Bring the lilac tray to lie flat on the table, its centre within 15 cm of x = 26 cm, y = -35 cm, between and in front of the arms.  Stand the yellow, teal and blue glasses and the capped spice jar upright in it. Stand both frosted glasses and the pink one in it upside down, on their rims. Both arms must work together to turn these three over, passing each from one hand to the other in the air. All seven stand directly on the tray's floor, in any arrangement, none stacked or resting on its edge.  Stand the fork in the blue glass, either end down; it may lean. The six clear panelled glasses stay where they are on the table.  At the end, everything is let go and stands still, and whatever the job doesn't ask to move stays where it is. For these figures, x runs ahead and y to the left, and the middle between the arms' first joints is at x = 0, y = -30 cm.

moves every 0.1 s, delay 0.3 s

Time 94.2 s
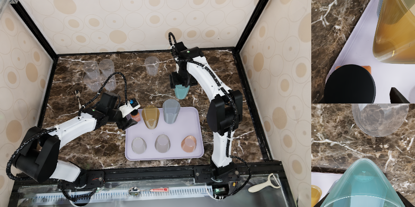C562 R536701380500599513599498517077 L472718347558575530547499412067

R496450431501471503490 L454477502500483502500
R490460429500475503490 L445484507501477501500
R491472439500481503490 L437496509501469501500
R495480450500487503490 L433511506499462502500
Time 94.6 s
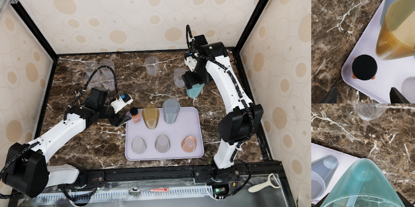C562 R546684370495599516591498541077 L466706347558573536552501415067

R499490465499492502490 L437517505498459502479
R499497476498495502490 L440514509500456501479
R496499484498496502490 L443510513503455501488
R495498487499497502490 L444509514504453500500
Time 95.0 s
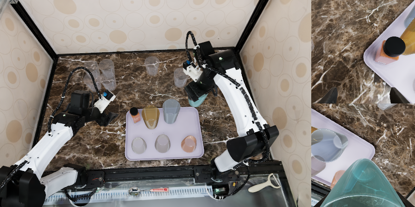C562 R546675354492598516583498556077 L448704347546572552574501433063

R495494490501497503490 L444509515505453500500
R495493490501497503490 L444508517506453499500
R495492491501498503490 L442509519508455499500
R495491491502498503490 L441510521509457499500
